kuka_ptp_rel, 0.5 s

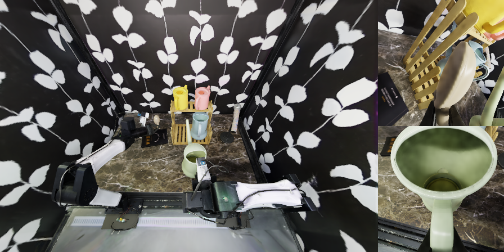R joints 95 65 68 -82 46 77, 109 -113 240, 70 17 -69, 21 -98 -3, 18. L joints -7 88 58 5 40 -25, 417 145 217, 60 -73 -33, -42 -64 64, 15. Camera -55 -58 799, 64 -1 -77, 0 -100 1

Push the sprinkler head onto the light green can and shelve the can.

R: PTP_REL {A1 0.51, A2 7.70, A3 -2.27, A4 11.94, A5 -1.99, A6 -4.64}
R: GRIP(0.0)
L: PTP_REL {A1 0.10, A2 0.00, A3 0.01, A4 -0.07, A5 -0.02, A6 -0.02}
L: GRIP(0.0)
